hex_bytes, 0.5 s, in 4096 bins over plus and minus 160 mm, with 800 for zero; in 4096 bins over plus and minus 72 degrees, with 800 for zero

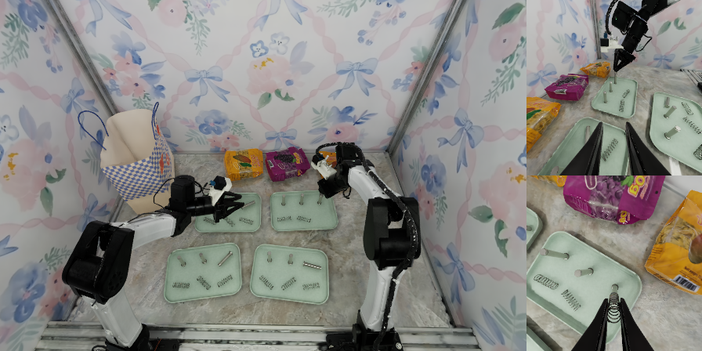R 192 784 589, -28 88 39, 84 2 54, 17. L -103 720 499, 92 25 31, 32 -2 -95, 30. Camera 878, -3 76 64, 100 3 0

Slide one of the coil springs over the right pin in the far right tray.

79D8068C07FC7FD804FFF800800800800800800AA6
